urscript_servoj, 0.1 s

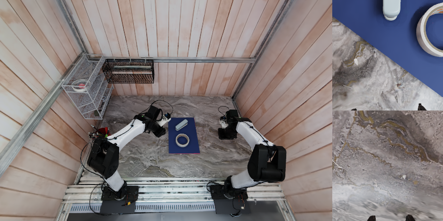R joints -5 89 62 -53 -1 -4, 302 -328 84, 17 0 -99, 0 -100 0, 30. L joints -29 97 73 -40 12 20, 338 76 121, 28 -39 -88, -79 -61 2, 54. Camera -115 51 892, 63 -1 -78, -1 -100 0
servoj([-0.0862, 1.5525, 1.0864, -0.9285, -0.0153, -0.0778]) # right
rq_move(175) # right
servoj([-0.5092, 1.6870, 1.2759, -0.6936, 0.2078, 0.3500]) # left
rq_move(107) # left

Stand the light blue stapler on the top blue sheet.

rq_move(172) # right
servoj([-0.4926, 1.6101, 1.2161, -0.6908, 0.2477, 0.4072]) # left
